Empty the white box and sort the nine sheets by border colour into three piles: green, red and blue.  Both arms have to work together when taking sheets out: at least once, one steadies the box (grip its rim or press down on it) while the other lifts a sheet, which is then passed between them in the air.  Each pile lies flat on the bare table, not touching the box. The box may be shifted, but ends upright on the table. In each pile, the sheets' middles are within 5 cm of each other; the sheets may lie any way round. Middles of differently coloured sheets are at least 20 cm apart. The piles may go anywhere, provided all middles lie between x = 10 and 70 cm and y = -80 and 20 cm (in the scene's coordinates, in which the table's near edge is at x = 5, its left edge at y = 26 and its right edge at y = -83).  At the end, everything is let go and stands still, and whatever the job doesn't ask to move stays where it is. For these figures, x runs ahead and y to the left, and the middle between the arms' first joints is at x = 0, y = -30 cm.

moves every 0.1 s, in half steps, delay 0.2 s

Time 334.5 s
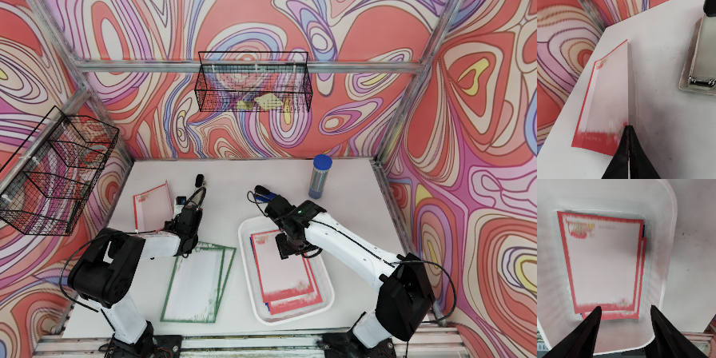C551 R526691329506598518596489527065 L416714365446556562583544533001

hold
hold
hold
hold
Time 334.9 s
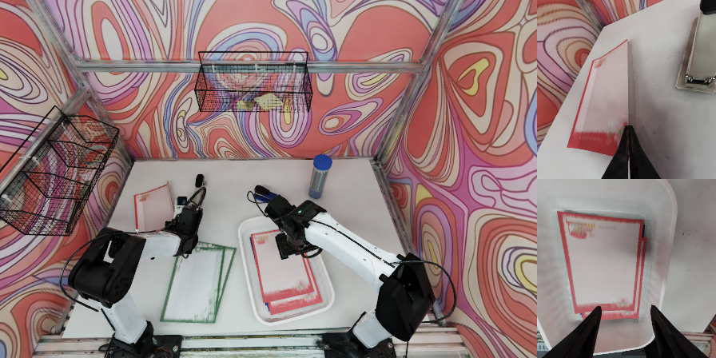C551 R526691329506598518596489527065 L417715365447557562584543532001

R494532517501504498500 L502496501500500500515
R485562535502508496500 L502492501500500500515
R483606539503508495505 L505482503500500500540
R484634537504508495505 L508470506502500501529
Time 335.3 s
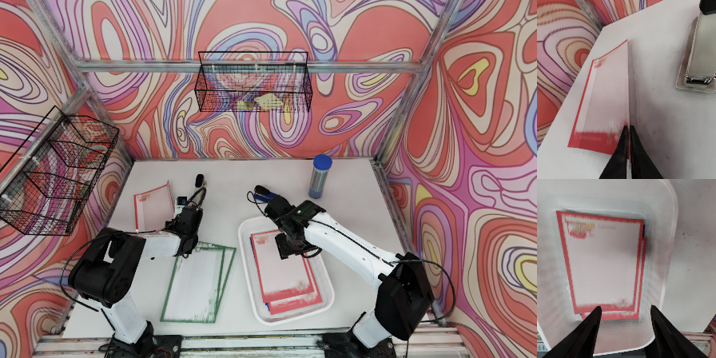C551 R526693330507598517596489527065 L417715365447557562584543532009

R492610525505506498500 L510448507503500499531
R491570522507506504500 L508428506504498500518
R490536520510504507500 L501390503504498500515
R495530515509504504500 L496362500504496500506
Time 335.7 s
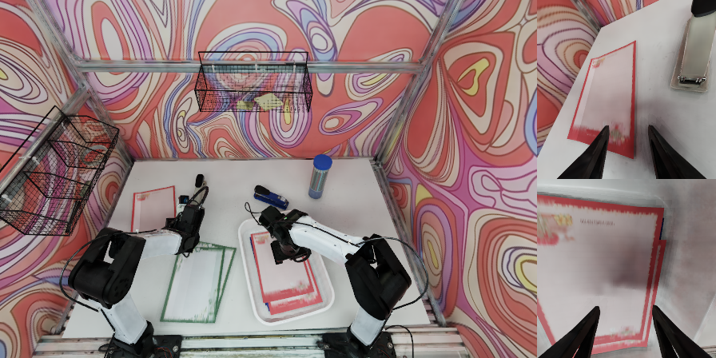C551 R524711333512598514595485525069 L419713365447558562584544530055

R502534505505504503500 L491376496502496501505
R506536501 L490408488
R507528499 L487460480494496504500
R504518500 L485488480491496505500
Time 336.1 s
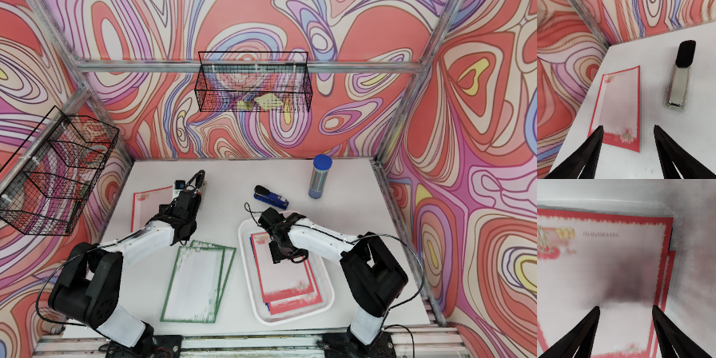C551 R523715335509598518596487524069 L420694368449556565585541532066

R504512500 L487490485496496503500
R508512497 L491484491
R508512497 L491482496
R509514495 L491480496
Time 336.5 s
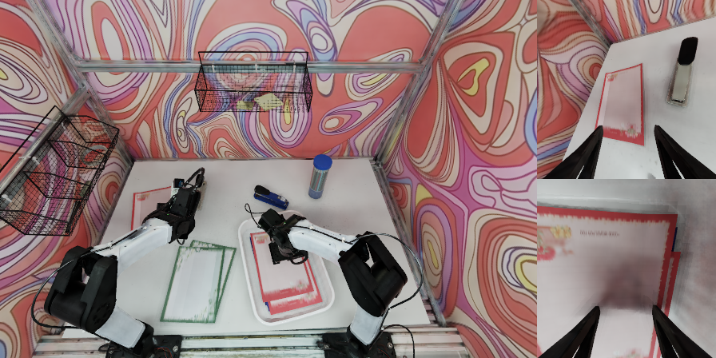C551 R522716336508598519596487524069 L420693366448558562585544530067

R509512495 L492480498
R509512495 L494482499
R509510495 L496488500
R509510495 L496494500
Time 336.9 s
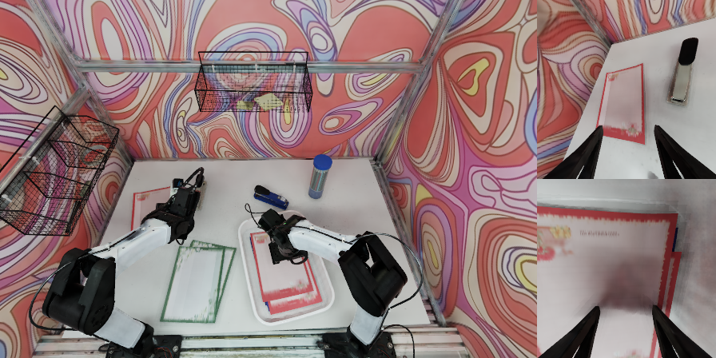C551 R522716336508598519596487523069 L419692366448558563585543531067

R510510494 L497496501
R510510494 L499496502
R510510494
R510510494
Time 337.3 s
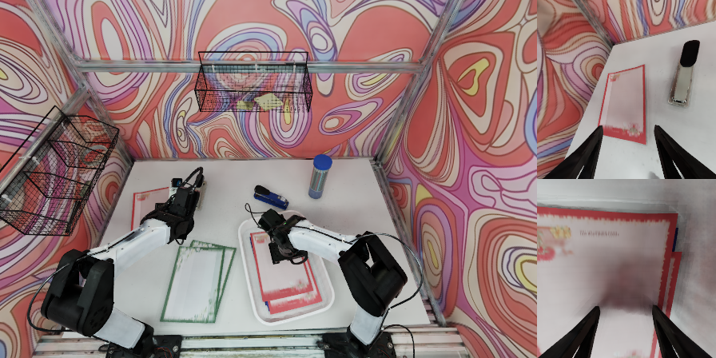C551 R522716336508598519597488523069 L419691366447557563584543532067

R510510494
R510510494
R510510494
R507510495
R507510495496500498500
R505510494496500500510
R504510493495500502510
R495514488495500506515
R485516486492498512510
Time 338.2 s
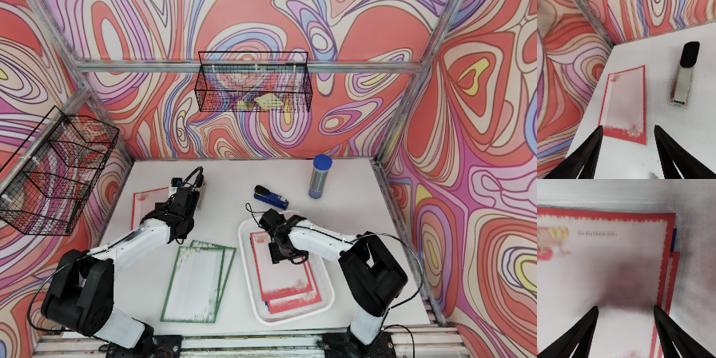C551 R523716336508598520597488522076 L419690366447557563584543532067

R478518481489498517506
R474518476488496521500
R481516475488496516500
R487514476488496512500
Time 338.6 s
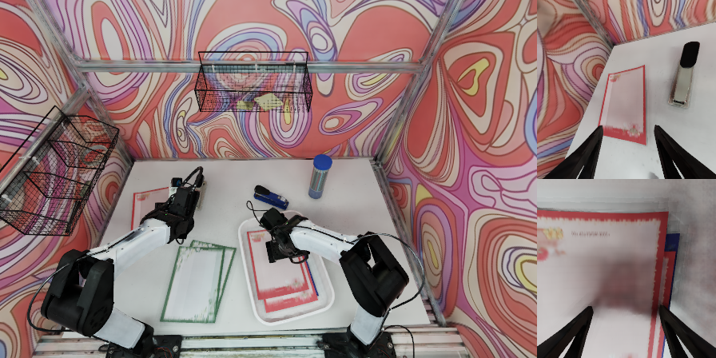C551 R521717337502598521597493521087 L419690366447557563584543532067

R500514478488496507491
R509514478489496504491
R511506478494496484495
R509500478498496463500
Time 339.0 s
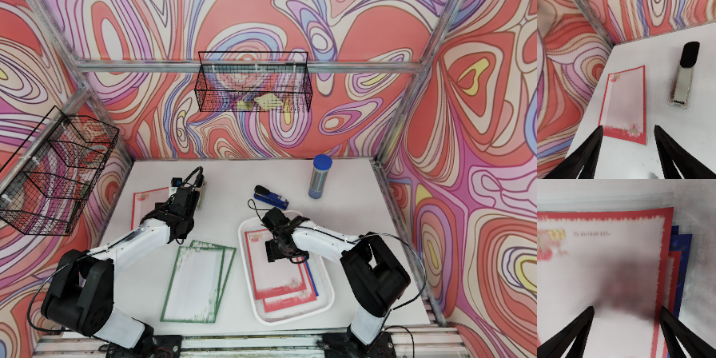C551 R519717337496598520598500521083 L419690366447557563584543532067

R511494481500496449495
R511492481502498441495
R515496478502500441492
R517496479504502442494
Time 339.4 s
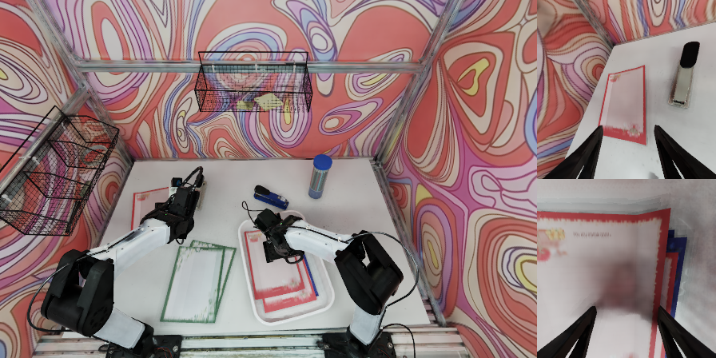C551 R518716337508597523597487521077 L419690366447557563584543532067

R521502479500502453491
R525504481498502463493
R527512482493502488490
R526518479486500506493
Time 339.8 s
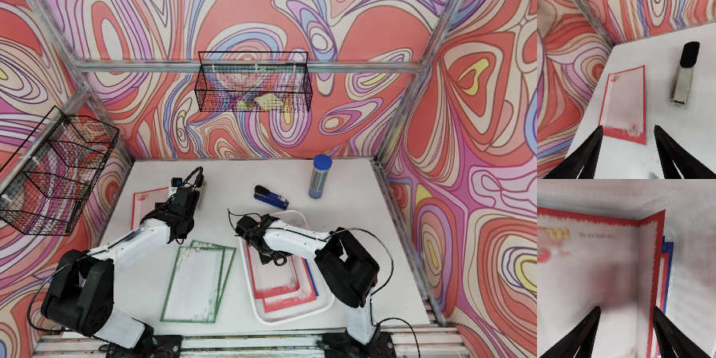C551 R515714337528592528592466521066 L419690366447557563584543532067

R523522480480500528491
R517526479475498546493
R504526478475494552490
R489524477476490555493
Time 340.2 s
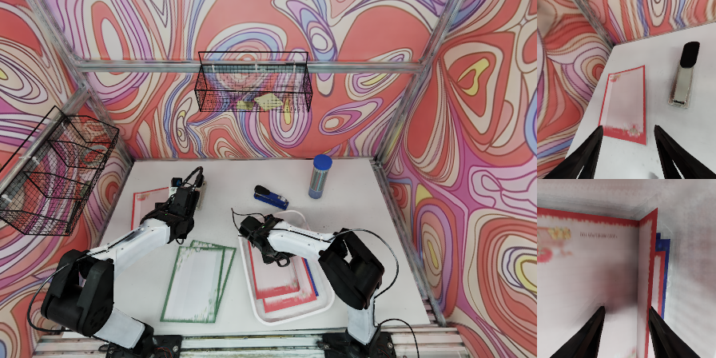C551 R518715337523593527594471518054 L419690366447557563584543532067

R483520476478488540491
R482516478482488527494
R494510479486488511492
R511510481489488504494
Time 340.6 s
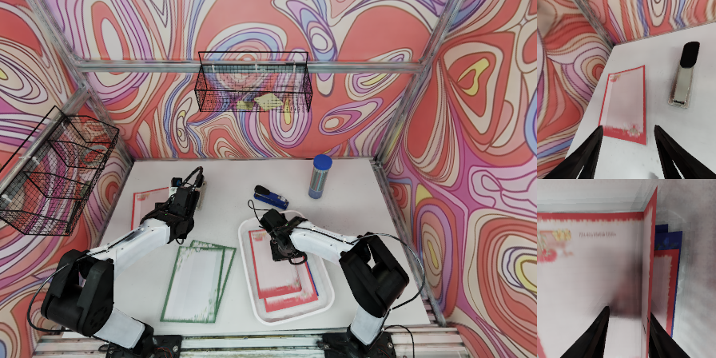C551 R520717337501598521598495517043 L419690366447557563584543532067

R516508481488490501474
R516504481489490499476
R511504478489492499473
R504502478491492500484
